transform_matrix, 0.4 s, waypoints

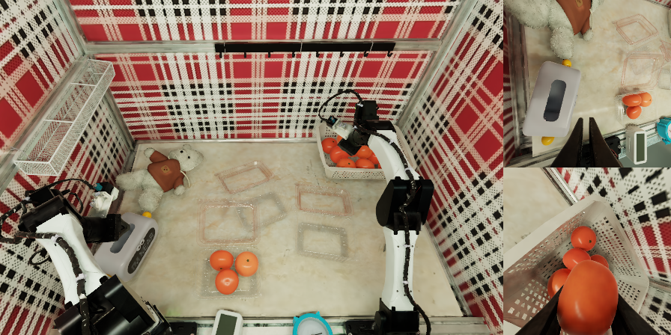R 605 -310 153, 58 -2 -81, 62 -63 46, 53. L 229 402 210, 45 -28 -85, -7 -96 27, 10. Camera -120 55 890, 64 0 -77, -1 -100 0
right matrix: 0.519 0.624 0.584 0.605 0.777 -0.630 -0.018 -0.310 0.357 0.463 -0.811 0.153; gripper: 0.053
left matrix: 0.890 -0.073 0.450 0.229 0.061 -0.959 -0.276 0.402 0.452 0.273 -0.849 0.210; gripper: 0.010

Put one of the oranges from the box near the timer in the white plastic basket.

right matrix: 0.525 0.498 0.690 0.651 0.707 -0.707 -0.029 -0.330 0.473 0.503 -0.723 0.133; gripper: 0.041
left matrix: 0.890 -0.073 0.450 0.229 0.060 -0.960 -0.274 0.402 0.451 0.271 -0.850 0.210
